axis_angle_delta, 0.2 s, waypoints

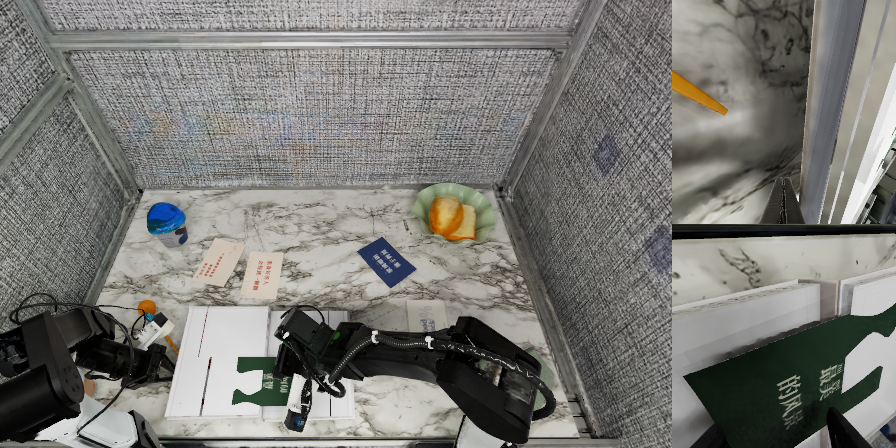R 157 45 53, 7 49 -87, 12 86 49, 64. L 163 294 31, 1 -64 -77, 2 -77 64, 0. Camera -124 -53 888, 64 0 -77, 0 -100 0

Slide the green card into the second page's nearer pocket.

right position: 0.1 1.2 0.7; rotation: 0.80 -0.13 -0.59 0.5; gripper: 6.4
left position: 0.0 0.0 0.0; rotation: -0.24 0.86 0.44 0.1
